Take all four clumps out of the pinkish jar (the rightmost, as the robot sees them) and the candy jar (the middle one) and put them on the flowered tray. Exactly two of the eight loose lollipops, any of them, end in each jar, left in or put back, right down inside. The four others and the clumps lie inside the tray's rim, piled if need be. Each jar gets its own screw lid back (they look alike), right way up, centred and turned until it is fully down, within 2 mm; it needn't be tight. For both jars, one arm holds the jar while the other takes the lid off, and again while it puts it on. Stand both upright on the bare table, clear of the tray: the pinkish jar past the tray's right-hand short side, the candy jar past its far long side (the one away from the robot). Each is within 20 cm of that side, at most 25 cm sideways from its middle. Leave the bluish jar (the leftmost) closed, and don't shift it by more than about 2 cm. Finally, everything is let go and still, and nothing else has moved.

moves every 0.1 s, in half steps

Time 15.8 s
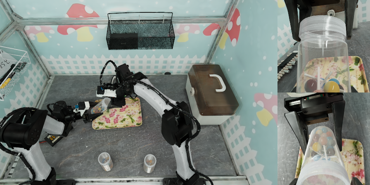C551 R461669370431573499479481596055 L451680370594504534532525408054

R505482492522476505490 L500496500
R510478493509488503490 L500494500
R513474491505494504490 L502494499
R510474489500496504490 L500494500
R513470487 L500494500
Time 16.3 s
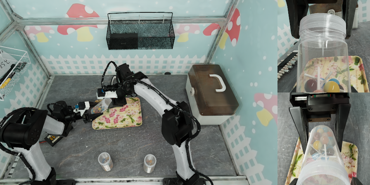C551 R461668370431573499474476593055 L451680370594504534532524408054

R516466487 L499494498
R518464488 L502494499
R517464486 L502494499
R515470483 L502494499
R511474481 L500494500
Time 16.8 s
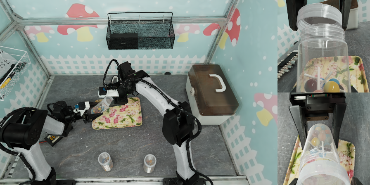C551 R463666371431572500474475593055 L451680370594504534532524408053

R509476480 L500494500
R509478480 L500494500
R507478481 L500494500
R507478481 L500494500
R506480484 L502494499
